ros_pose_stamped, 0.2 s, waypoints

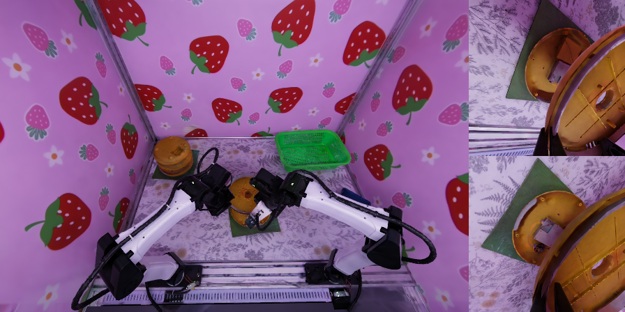R 203 -34 184, 24 20 -95, 66 68 31, 8. L 214 97 179, 22 -38 -90, 50 -75 44, 2. Camera -118 77 874, 64 -1 -77, -1 -100 0
right_pose: {position: {x: 0.2034, y: -0.0344, z: 0.1840}, orientation: {x: 0.373, y: 0.915, z: 0.139, w: 0.074}}
right_gripper: {position: 0.0084}
left_pose: {position: {x: 0.2141, y: 0.0974, z: 0.1793}, orientation: {x: 0.933, y: 0.280, z: 0.051, w: 0.220}}
left_gripper: {position: 0.0023}

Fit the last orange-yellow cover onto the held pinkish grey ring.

right_pose: {position: {x: 0.1970, y: -0.0393, z: 0.1988}, orientation: {x: 0.372, y: 0.915, z: 0.136, w: 0.074}}
right_gripper: {position: 0.0094}
left_pose: {position: {x: 0.2133, y: 0.0998, z: 0.1774}, orientation: {x: 0.934, y: 0.281, z: 0.052, w: 0.215}}
left_gripper: {position: 0.0000}
